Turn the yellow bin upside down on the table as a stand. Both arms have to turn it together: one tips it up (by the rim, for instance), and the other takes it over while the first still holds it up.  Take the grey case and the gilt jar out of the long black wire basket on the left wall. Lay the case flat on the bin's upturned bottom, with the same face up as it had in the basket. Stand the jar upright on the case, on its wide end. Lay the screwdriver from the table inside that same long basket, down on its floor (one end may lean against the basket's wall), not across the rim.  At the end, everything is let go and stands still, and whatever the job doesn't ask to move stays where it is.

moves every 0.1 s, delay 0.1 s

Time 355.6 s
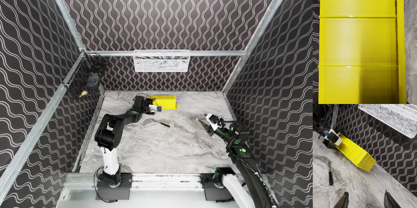C551 R566655349443516580567453557044 L498696408564538567503586449072

R518522498518494468500 L512527530532524502490
R517523498518494469500 L511527516525520502490
R515520498517494472500 L512526502517516501490
R513517498516494475500 L513527497511513500490
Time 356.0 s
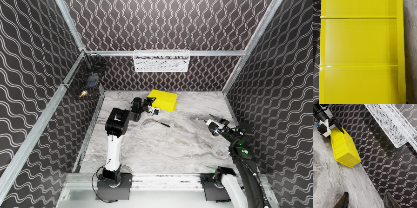C551 R573656349447515583546423544044 L498705418574523563492596474072

R509515498512494480500 L511521495507510499490
R506515498508495485500 L510518493503508500490
R502515498502496491500 L508515493501506500490
R501517499498497496500 L508515493499506500490
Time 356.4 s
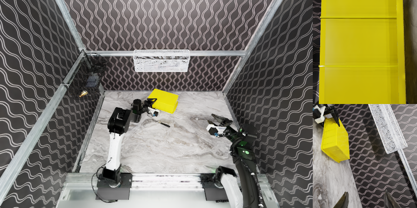C551 R576656349447512584530410532044 L499707419577518562492598480072

R500518499495498500500 L507515494499505500490
R501518500494499501500 L507515494499505500490
R501519500493500502500 L506514494498504500490
R502520500492500503500 L505513495497503500490
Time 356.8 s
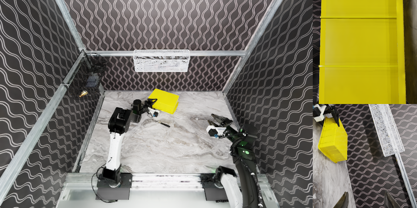C551 R576655349445511583525408529044 L499707418578517560492598483072

R502518500492500503500 L503512495496502501490
R501513500494500502500 L501511496496501501490
R500508499495500502500 L500510497496500501490
R499505499497500501500 L500510497496500501490
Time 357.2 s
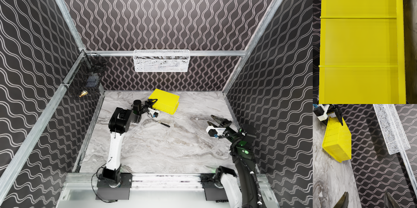C551 R576659349445515582527410534044 L500708418579516559493598484072

R499503499 L500510497496500501490
L500510497496500501490
L499510497496500501490
L500509498496500501490
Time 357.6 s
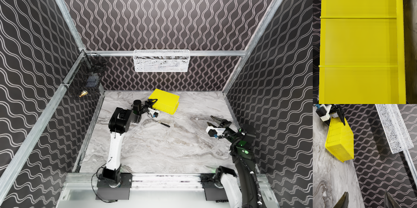C551 R576660349445516582527411536044 L500708418579516559493598484072

L500509497496500501490
L500509497496500501490
L500508498497500501490
L500508498497500501490
L500508498497500501490
L500508498497500501490
L500508498497500501490
L500508498497500501490
L500508498497500501490
L499508498497500501490
L500507498
L500507498
L500507498
L500507498
L500507498
L500507498497500501522
L500507498497500501522
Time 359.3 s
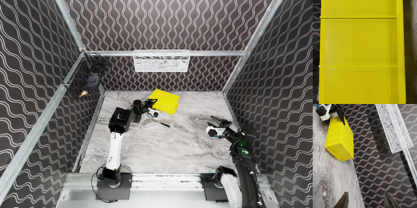C551 R576660349446516582527411535045 L500708418579516559493598483074

L500506498498500501518
L499496504
L499496505500498497500
L498495505500497497500
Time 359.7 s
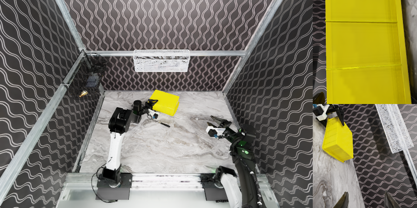C551 R576660349446516582527411535045 L500711416580520556488598482091

L497499505497497504500
L495503504494498511500
L490504501491497515500
L484504499489496517500
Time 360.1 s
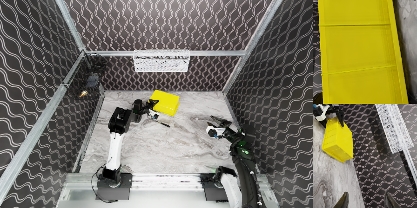C551 R576660349446516582527411535045 L501713415580529553478595480091

L477500496489495516500
L473500494490494515500
L467498492492493512500
L462496492494492510500
